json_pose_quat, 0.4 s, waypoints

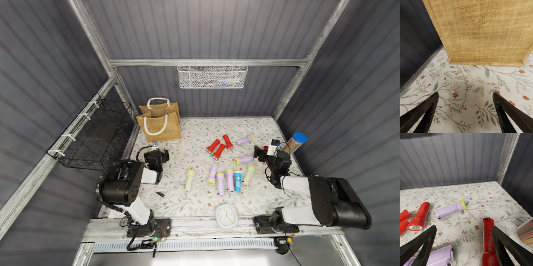R 375 -331 115, 95 -3 -30, -6 -99 -9, 91. L 399 332 58, 86 27 -42, 24 -96 -13, 91. Camera -51 61 796, 63 -1 -78, -2 -100 0
{"right": {"position": [0.375, -0.331, 0.115], "rotation": [0.017, -0.805, 0.050, -0.591], "gripper": 0.091}, "left": {"position": [0.399, 0.332, 0.058], "rotation": [0.120, -0.841, -0.068, -0.523], "gripper": 0.091}}

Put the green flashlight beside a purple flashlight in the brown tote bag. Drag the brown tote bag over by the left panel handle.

{"right": {"position": [0.365, -0.297, 0.126], "rotation": [0.067, -0.852, 0.031, -0.519]}, "left": {"position": [0.384, 0.324, 0.090], "rotation": [0.144, -0.855, -0.008, -0.498], "gripper": 0.073}}
